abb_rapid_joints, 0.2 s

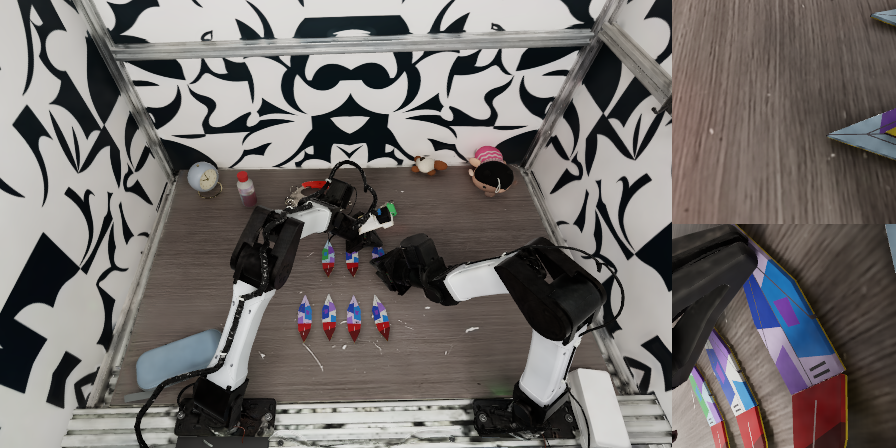R joints 35 108 45 22 -9 82, 350 -26 30, 52 56 -64, -44 -46 -77, 34. L joints -25 139 98 -19 44 52, 435 -30 16, 1 -77 -64, -100 -1 0, 2. Camera -148 70 882, 60 1 -80, 1 -100 -1
T_ROB_R: MoveAbsJ [35.3,108.4,44.6,22.2,-9.0,82.3], vmax, fine, tool0;
T_ROB_R: g_MoveTo 34.1;
T_ROB_L: MoveAbsJ [-24.7,138.9,98.4,-19.2,44.2,51.7], vmax, fine, tool0;
T_ROB_L: g_MoveTo 1.7;

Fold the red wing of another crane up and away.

T_ROB_R: MoveAbsJ [34.6,106.6,45.6,20.3,-9.7,81.9], vmax, fine, tool0;
T_ROB_R: g_MoveTo 34.3;
T_ROB_L: MoveAbsJ [-24.7,139.1,98.2,-19.8,43.8,51.4], vmax, fine, tool0;
T_ROB_L: g_MoveTo 1.6;
